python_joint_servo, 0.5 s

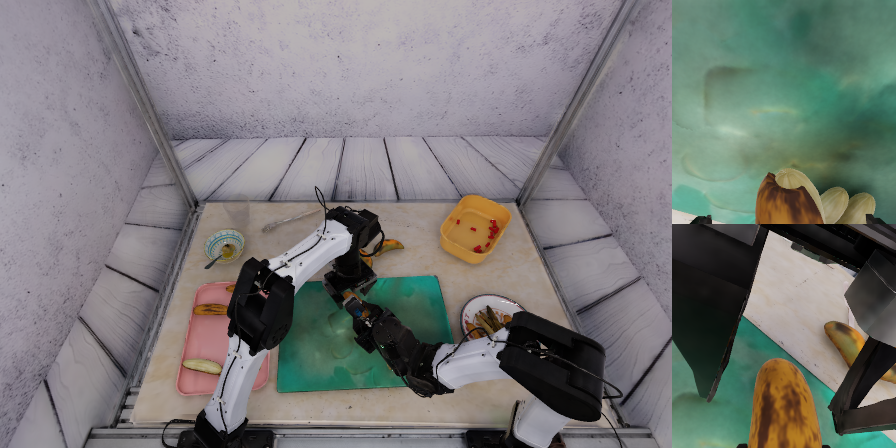R joints 60 98 33 41 30 -13, 280 10 107, 83 43 -36, 55 -73 41, 25. L joints -38 127 114 -81 10 -69, 311 32 110, -15 -9 -98, 53 -85 -1, 63. Camera -133 63 888, 66 1 -75, 0 -100 -1
right.servo_j([1.052, 1.708, 0.571, 0.708, 0.525, -0.230])
right.gripper.move(0.025)
left.servo_j([-0.664, 2.216, 1.992, -1.418, 0.173, -1.200])
left.gripper.move(0.063)

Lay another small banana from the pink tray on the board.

right.servo_j([1.016, 1.662, 0.563, 0.678, 0.404, 0.168])
right.gripper.move(0.024)
left.gripper.move(0.064)
